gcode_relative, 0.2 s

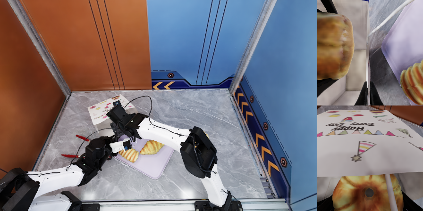R 354 111 169, 63 29 -72, 47 -88 5, 78. L 312 158 118, 90 -24 -36, -41 -21 -89, 2. Camera -141 -59 863, 66 0 -75, -2 -100 -1

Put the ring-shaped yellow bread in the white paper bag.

T1 G91 G1 X7.5 Y6.3 Z-4.9 A0.0 B-0.1 C0.0 S77.1
T2 G91 G1 X0.0 Y0.0 Z0.0 A0.0 B0.0 C0.0 S0.0
